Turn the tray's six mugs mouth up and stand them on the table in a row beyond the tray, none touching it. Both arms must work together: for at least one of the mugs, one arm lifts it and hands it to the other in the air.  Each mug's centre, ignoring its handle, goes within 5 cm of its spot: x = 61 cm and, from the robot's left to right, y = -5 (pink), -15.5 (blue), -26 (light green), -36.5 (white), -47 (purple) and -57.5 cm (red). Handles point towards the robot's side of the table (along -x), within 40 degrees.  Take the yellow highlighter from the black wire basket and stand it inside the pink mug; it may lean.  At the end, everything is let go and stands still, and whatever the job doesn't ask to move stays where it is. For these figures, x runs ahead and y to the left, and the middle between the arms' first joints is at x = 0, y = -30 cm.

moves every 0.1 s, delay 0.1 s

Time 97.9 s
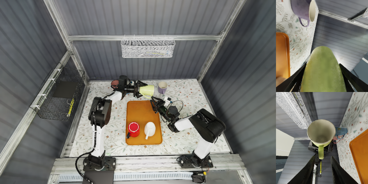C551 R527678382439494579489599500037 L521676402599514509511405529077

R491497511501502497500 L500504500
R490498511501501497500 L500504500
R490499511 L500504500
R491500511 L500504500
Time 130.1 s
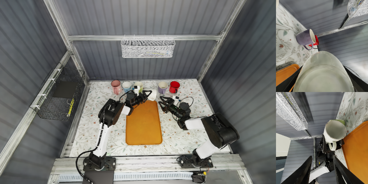C551 R543681382431505573495599489050 L530693405585499552513403478079

L513455498511504486490
L510457498511503489490
L508458498511502491490
L507459499512502492490
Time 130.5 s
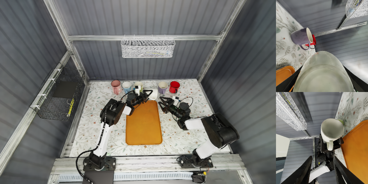C551 R543682381431506573496599488050 L532692405586495551507403479079

L506459499512502492490
L506459499512502492490
L505463498511502493490
L503473497509501495490
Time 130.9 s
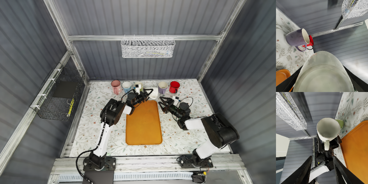C551 R543682381431506573496599488050 L533687406586490550503403474079

L501483497506500497490
L500489499503500498490
L499493500
L499496501
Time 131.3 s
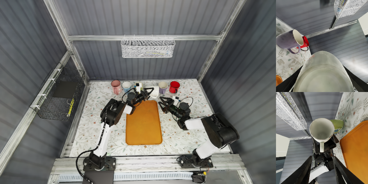C551 R543682381431506573496599488050 L534683405586484548499405469079

L499496501
L499497501
L499497501
L499497501
L499497501
L499497501
L499497501
L499497501
L499498501
L500498500
L500498500
L500498500
L499498501
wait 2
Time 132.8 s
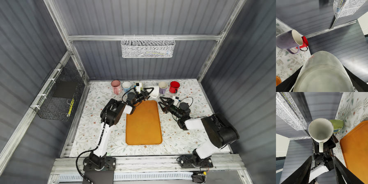C551 R543682381431506573496599488050 L534682405586483547499405468079

hold
hold
hold
hold
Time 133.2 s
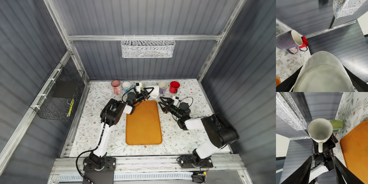C551 R543682381431506573496599488050 L534681405586483547499405468079

hold
hold
R495499504500500500486
R490498508501500499486
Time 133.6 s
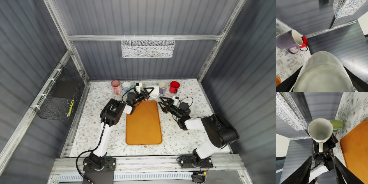C551 R543682381431506573496599488047 L534682405587484547499405469079

R485497513501501499493
R481496518
R482498520
R486501518
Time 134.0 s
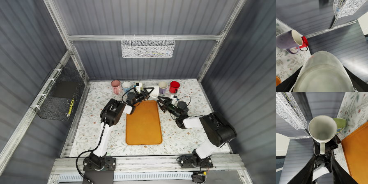C551 R539680384431504572496599490037 L534682405586484547499405469079

R489503515499502498500
R491504513
R491504512
R490504512
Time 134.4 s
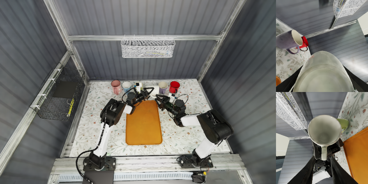C551 R536680387431504573496599491037 L534682405586484547499405469079

R490504512
R490503513
R492503511
R494504508
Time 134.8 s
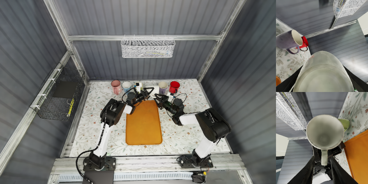C551 R534680389431504573497600491037 L534682405586484547499405469079

R496504506
R496504505
R496504505
R496504505
R496504505
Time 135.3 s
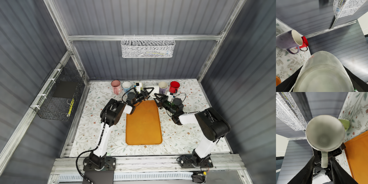C551 R534680390432505573497599490037 L534682405586484547499405469079

R498503503
R499501501
hold
hold
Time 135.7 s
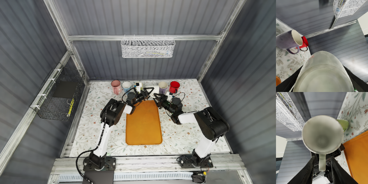C551 R533681391432507573498599489037 L534682405586484547499405469079

R500498500
R500498500
R500498500
R500498500
R500498500
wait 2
R500498500501500500464
R500498500501500500464
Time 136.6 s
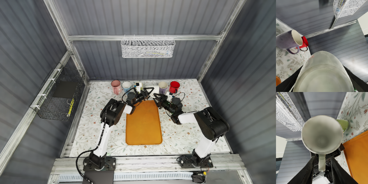C551 R533682391432507573498599489026 L534682405587484547499405469079

R500499500501500500486
R500500500500500500490
R500500500500500500489
R500500500500500500489
L500500499500500500514
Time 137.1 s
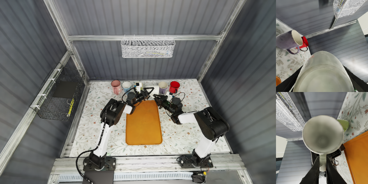C551 R533681391432506573498599489012 L534682405586484547499405468079

L500501499500500500513
R500499500 L497502499499500500512
R500495500502500501490 L494506498
R505492502 L484507495
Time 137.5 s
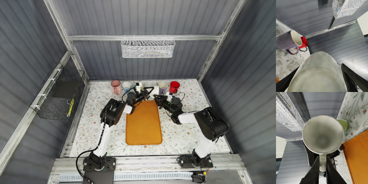C551 R533682391432507573498599489012 L534681405586483547499405468090

R509488503 L473510491
R514485509502501499490 L460504492500497504500
R520481516503503497490 L453498496500495506500
R521478517504504497490 L463496497501496506500
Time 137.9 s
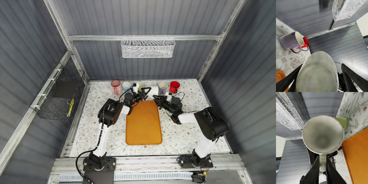C551 R533682390430509571500599487012 L527681404585484550500405470091

R520480523504506494490 L467491498502495509500
R516488526503507490490 L469495499501493512500
R511490529504507488490 L466502500498491515500
R507484523507505491490 L475520502493493514500
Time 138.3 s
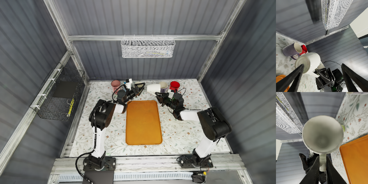C551 R537682397434517574509599485012 L513663404580479556506410458091

R506484523507504490490 L473533504489492516500
R507487524506505488490 L470540505486491517500
R507487528507505486490 L462538505486489519500
R507486523507505489490 L469534505488490515500
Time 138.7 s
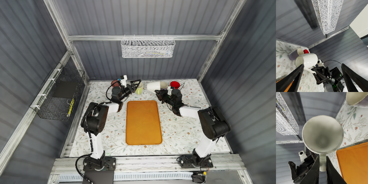C551 R537682402438523575519597486012 L506659405577484562517411457091

R507486521507504488490 L469533502488490516500
R507487519506504486490 L468538500486490517500
R507485521506504485490 L461539499484489519500
R506483517507503489490 L468541500485491515500
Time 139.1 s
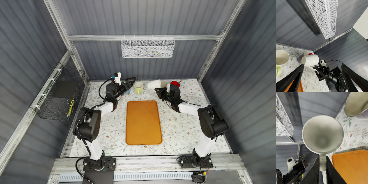C551 R539683408445532577534593486012 L493652405570492571532415458091

R506484515506503488490 L468541498485492515460
R505485513506503486490 L468545496484492516460
R504484513505503484490 L461544495483491518474
R503483510506502483490 L457539491484490519493
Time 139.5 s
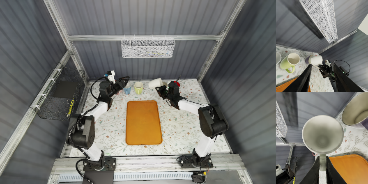C551 R540683410450539577546588485012 L484648404564497577543418462050

R501484507505501483490 L458537489483491519500
R501485505504500483490 L460539489482492518500
R502486504504500482490 L461538488482492517500
R502486503504500482490 L461534486482493517500
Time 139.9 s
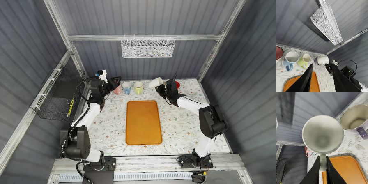C551 R541683411458548577561578485012 L470645400554508584558425470045

R502487502504500483490 L462531485483493517500
R501489502504499482490 L463528483483494516500
R500490503503499482490 L463529481482494516500
R500489504503499483490 L465532480481495515500
